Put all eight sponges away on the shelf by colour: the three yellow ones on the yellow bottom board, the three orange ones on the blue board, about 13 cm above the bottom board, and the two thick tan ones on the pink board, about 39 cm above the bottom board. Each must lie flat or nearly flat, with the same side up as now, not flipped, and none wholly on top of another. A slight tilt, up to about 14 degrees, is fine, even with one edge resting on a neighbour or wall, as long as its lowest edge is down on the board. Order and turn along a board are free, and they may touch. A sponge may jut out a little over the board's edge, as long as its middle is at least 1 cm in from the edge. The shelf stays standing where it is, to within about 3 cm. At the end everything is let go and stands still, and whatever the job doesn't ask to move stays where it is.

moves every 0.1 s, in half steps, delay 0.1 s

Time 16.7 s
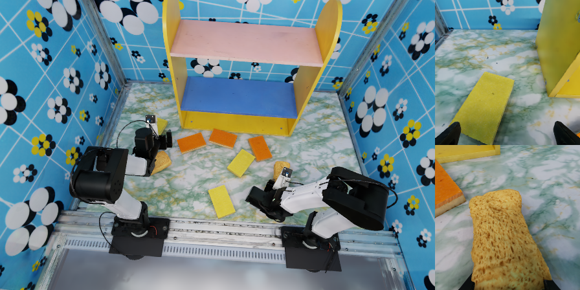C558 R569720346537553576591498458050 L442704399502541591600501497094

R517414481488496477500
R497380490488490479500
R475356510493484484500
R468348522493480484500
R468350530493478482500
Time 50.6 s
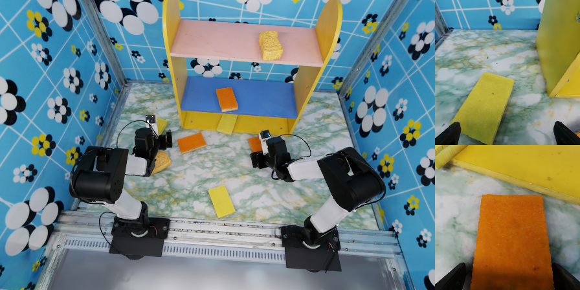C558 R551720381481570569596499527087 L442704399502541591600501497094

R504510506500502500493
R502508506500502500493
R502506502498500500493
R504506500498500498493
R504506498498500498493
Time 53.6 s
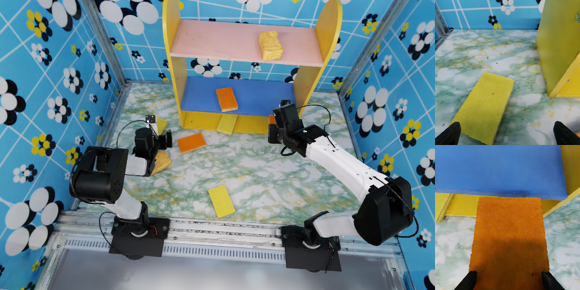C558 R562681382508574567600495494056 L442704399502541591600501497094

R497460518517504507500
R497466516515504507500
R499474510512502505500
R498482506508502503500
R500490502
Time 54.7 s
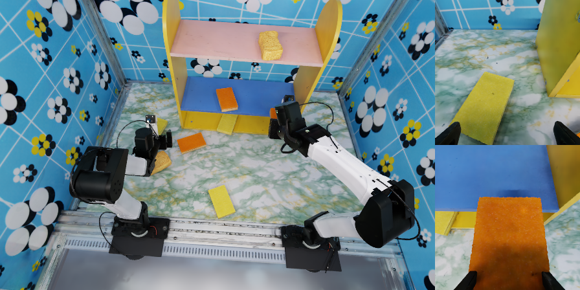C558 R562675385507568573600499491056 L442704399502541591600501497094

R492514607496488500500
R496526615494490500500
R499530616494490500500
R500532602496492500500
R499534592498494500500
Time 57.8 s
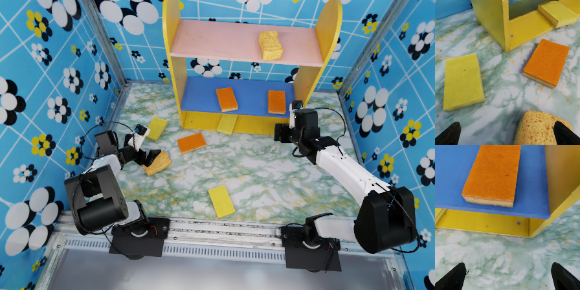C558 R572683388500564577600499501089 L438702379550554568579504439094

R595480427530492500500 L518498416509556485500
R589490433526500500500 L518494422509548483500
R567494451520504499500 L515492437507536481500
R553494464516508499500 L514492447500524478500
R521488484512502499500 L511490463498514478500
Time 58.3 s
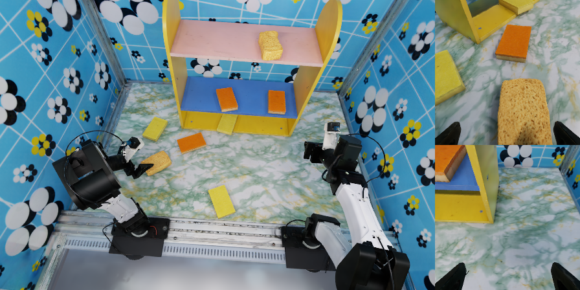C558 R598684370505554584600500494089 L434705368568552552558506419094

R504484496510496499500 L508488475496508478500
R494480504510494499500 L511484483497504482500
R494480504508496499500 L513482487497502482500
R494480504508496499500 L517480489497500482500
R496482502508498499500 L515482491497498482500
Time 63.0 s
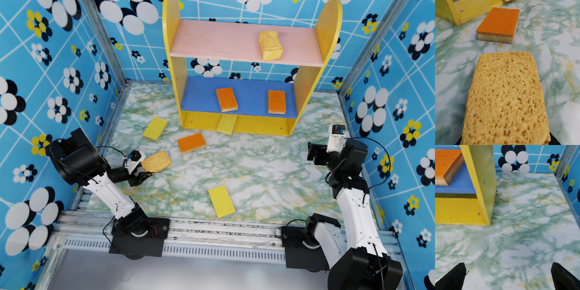C558 R600682369506549587600500494089 L435720363575546547553500415057

L508470493483494493495
L515442485467488486506
L521402492459480493500
L524374502458474499500
L529362514463470509500
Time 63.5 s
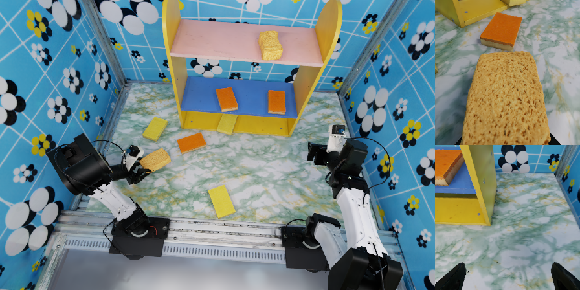C558 R600682369506549587600500494089 L436714362573549547558491419057

L530362520465464513500
L532364522469458512500
L530364524473454514500
L528360526479448514500
L524356530485444513500
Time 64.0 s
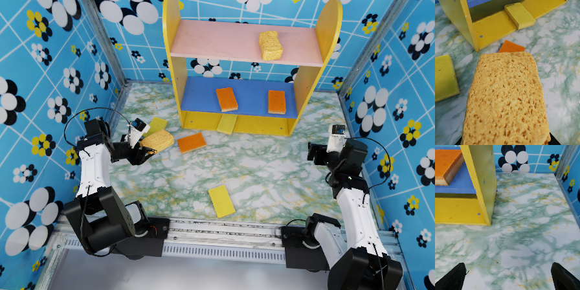C558 R600682369506549587600500494089 L444682366557565550572490431057

L522352532493438511500
L519350537499434510500
L519344539509430507500
L519338541517426507500
L521338545524424504500
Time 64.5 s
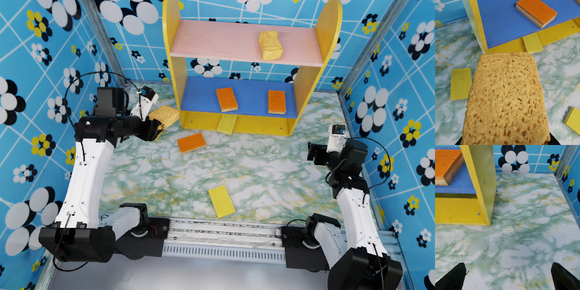C558 R600682369506549587600500494089 L455653371537570561588495452057

L524336548532424504500
L532340554538428499500
L542342557542432499500
L555364560538448495500
L565384559534462493500
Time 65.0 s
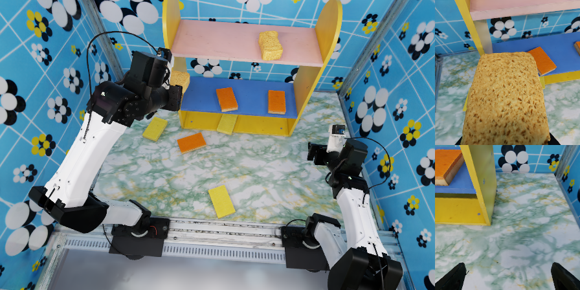C558 R600682369506549587600500494089 L472625380515560578597504478057

L550414548527474492500
L539430537523484490500
L515448519520488493500
L501454508518490493500
L494460502516492493500
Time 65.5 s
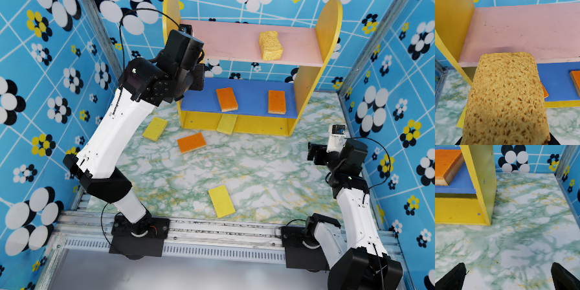C558 R600682369506549587600500494089 L483616388508553584599504488057

L494462502514494493500
L496462502514494493500
L496462502514496493500
L498470502512496493500
L500480504508498495500
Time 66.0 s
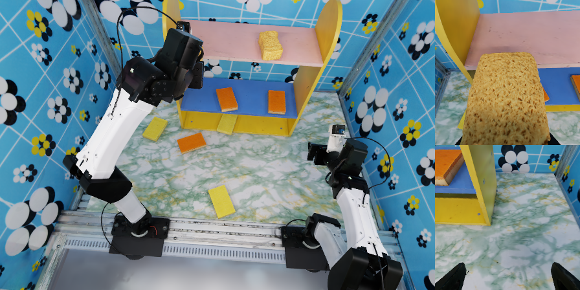C558 R600682369506549587600500494089 L483613388507550586599504490057

L500484502506498496500
L500488500
L500494500
hold
hold
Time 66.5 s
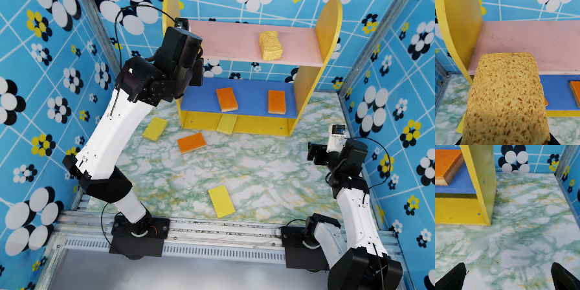C558 R600682369506549587600500494089 L483611389507547588600502491057

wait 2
L512494523504506498500
L526486548508512495500
L528490582510512495500
L528498608510512499500
L523510619506508502500
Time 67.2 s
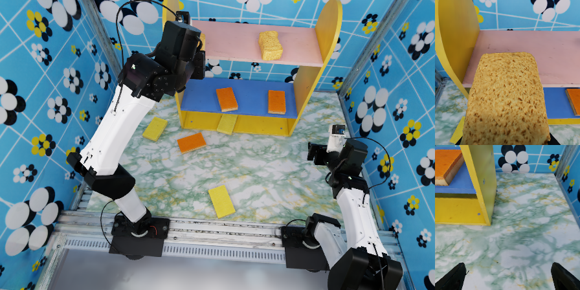C558 R600682369506549587600500494089 L484609396509544589599499490057

L521514619506508502500
L516514605506506500500
L511516589506504500500
L507516566504504498500
L503516546504504498500
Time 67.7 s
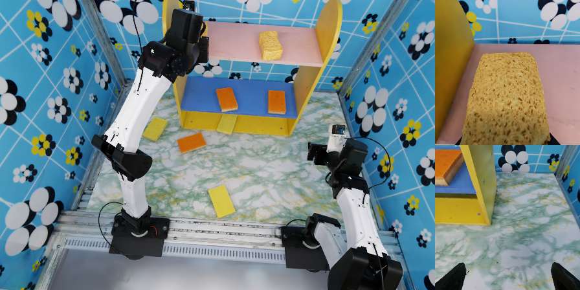C558 R600682369506549587600500494089 L486613417508542591600500491057

L502522526500504500500
L499532516496504504500
L498524506494504504500
L496508502
L496498498500504500536
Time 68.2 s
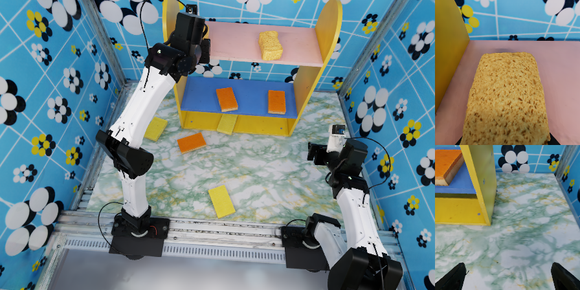C558 R600682369506549587600500494089 L486618422507543590600501492057

L494500498500504500536
L494500498500504500520
L494500496
L494500496
hold
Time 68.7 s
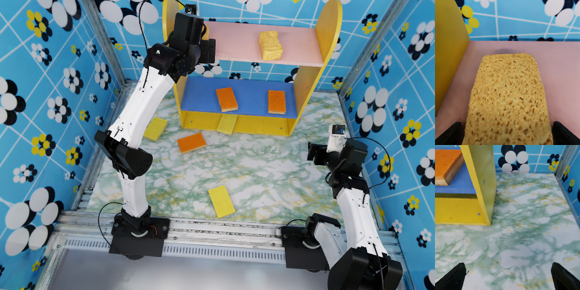C558 R600682369506549587600500494089 L486618422508542590600500491092

hold
hold
hold
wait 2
L500496472498504500500
L502492442494510500500
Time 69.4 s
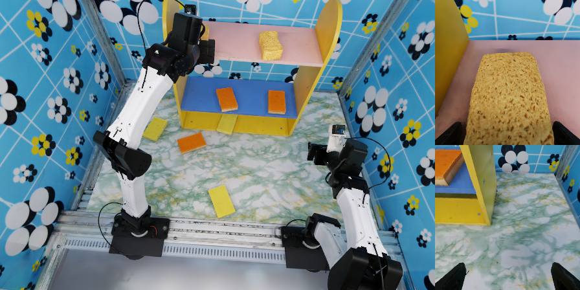C558 R600682369506549587600500494089 L486618421509543590599501490092

L512492415494526498500
L523492404496540496500
L531526403494560500500
L536552413492574503500
L527596432491580509500
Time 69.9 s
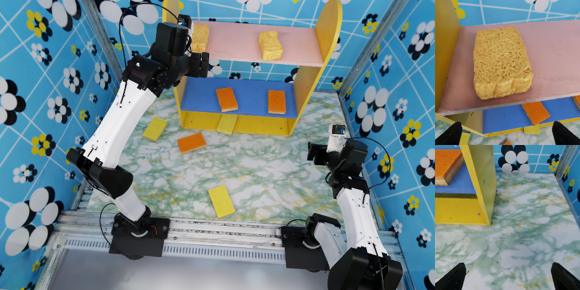C558 R600682369506549587600500494089 L484620404525547585596500471092

L514618451491580511500
L504638468493576515500
L500642478497574514500
L495642486503570512500
L491640489507568512500
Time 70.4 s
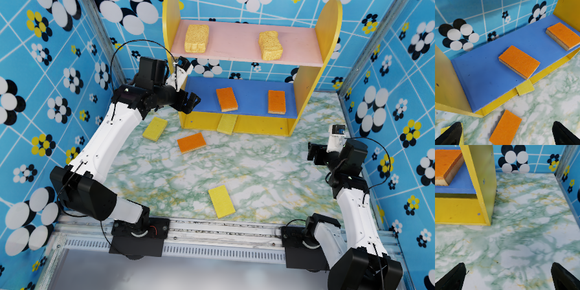C558 R600682369506549587600500494089 L479649395550561561577501436092

L489636489513566509500
L489636491515564507500
L485648491510560505500
L483656489508556503500
L481646485500546502500
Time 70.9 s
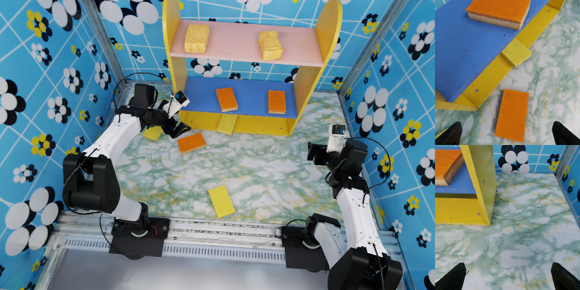C558 R600682369506549587600500494089 L472678392561566544555505416092

L481630483494534500500
L487596485492524497500
L493574482488514495500
L501544486490510495500
L507524487492508495500
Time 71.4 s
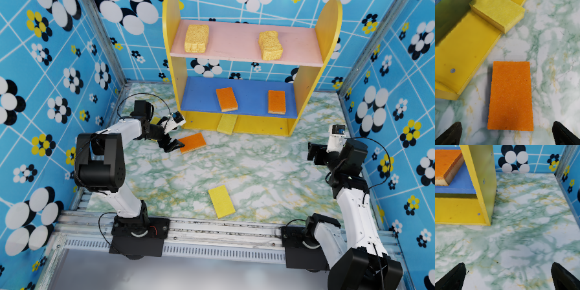C558 R600682369506549587600500494089 L465703389565570530539502408092

L509514489494506494500
L509512489493504492500
L509512489491504493500
L509512489489504493500
L507512489492502495500
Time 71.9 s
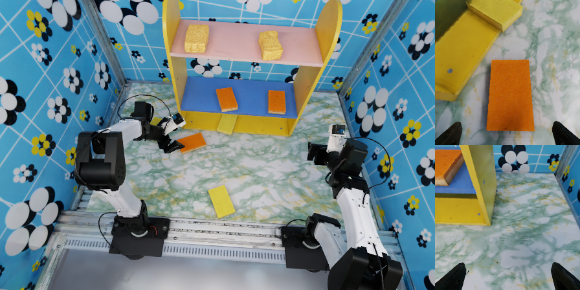C558 R600682369506549587600500494089 L466704389566569529538503407092

L505508492492502497500
L504502496
L502500498
L500500500
L500496504
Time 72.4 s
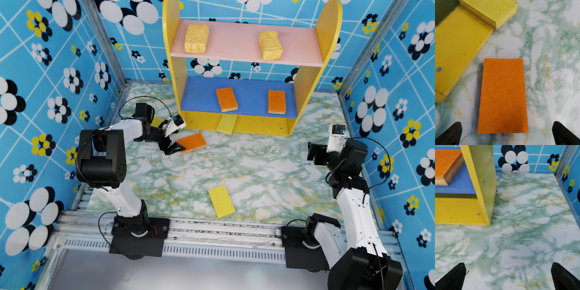C558 R600682369506549587600500494089 L466706387568569525537497407092

L500494506
L500494506
L500496504
hold
hold
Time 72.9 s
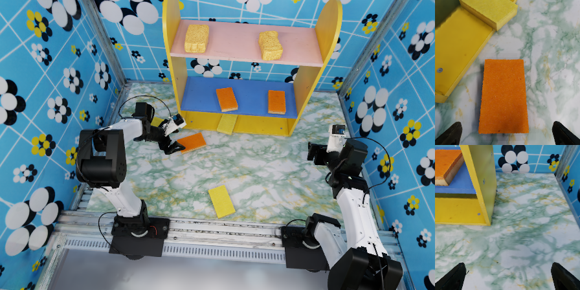C558 R600682369506549587600500494089 L466706388568569525537498407092

hold
L509516517506496500500
L520534533510494501500
L524556532508494501500
L527574518
L519570509500496502500
L513558507
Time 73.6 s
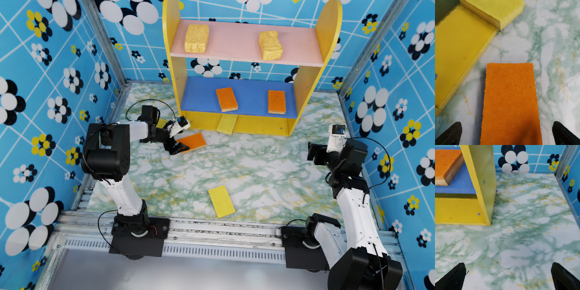C558 R600682369506549587600500494089 L470713391569567527537500407092

L508540505500496504500
L508532499
L504524498
L500522496496496504500
L498520494496496504495
